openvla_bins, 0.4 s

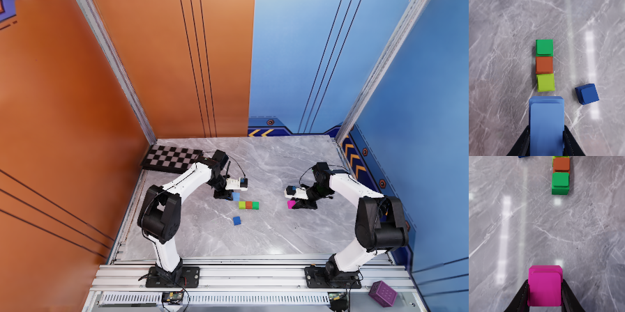R 267 215 882, -56 54 63, 0 -76 65, 31. L -15 178 883, 44 61 66, -7 76 -65, 31. Camera 900, -1 -64 -77

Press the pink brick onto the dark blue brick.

128 128 128 128 128 128 53 145 145 141 127 123 123 52
